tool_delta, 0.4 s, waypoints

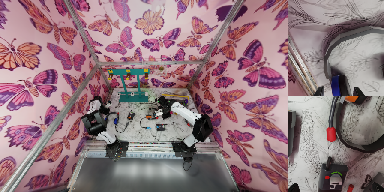R 165 757 377, -9 98 15, -34 -17 93, 85. L -419 785 400, -2 100 6, 95 4 -32, 35. Camera 872, -2 78 63, 100 2 0

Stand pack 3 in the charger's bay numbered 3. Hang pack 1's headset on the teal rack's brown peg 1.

R460498525517480516501 L500476508496494509501
